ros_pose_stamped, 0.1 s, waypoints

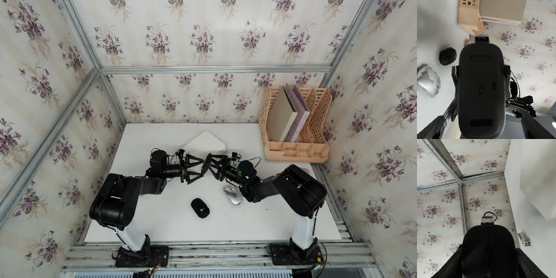R 353 34 160, 57 82 -4, -16 6 -98, 56. L 310 76 171, 15 -98 -9, 16 -7 99, 86. Camera -127 49 895, 64 -1 -77, -1 -100 0
right_pose: {position: {x: 0.3535, y: 0.0344, z: 0.1601}, orientation: {x: -0.667, y: 0.274, z: -0.148, w: 0.677}}
right_gripper: {position: 0.0561}
left_pose: {position: {x: 0.3101, y: 0.0764, z: 0.1713}, orientation: {x: 0.731, y: 0.109, z: 0.002, w: 0.674}}
left_gripper: {position: 0.0857}

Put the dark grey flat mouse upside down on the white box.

right_pose: {position: {x: 0.3535, y: 0.0344, z: 0.1601}, orientation: {x: -0.667, y: 0.277, z: -0.153, w: 0.674}}
right_gripper: {position: 0.0393}
left_pose: {position: {x: 0.3193, y: 0.0600, z: 0.1656}, orientation: {x: 0.728, y: 0.125, z: 0.002, w: 0.674}}
left_gripper: {position: 0.0847}
